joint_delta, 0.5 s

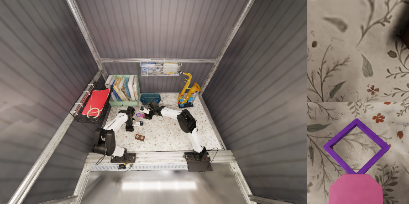R joints 43 130 97 -16 -25 -24, 365 143 73, 13 71 -69, 98 -21 -3, 39. L joints -11 84 55 -61 -1 76, 232 257 84, 0 1 -100, -100 -5 -1, 59. Camera -125 54 897, 63 0 -77, -1 -100 -1

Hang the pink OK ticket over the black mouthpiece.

R444444467637485745461 L500500500500500500501
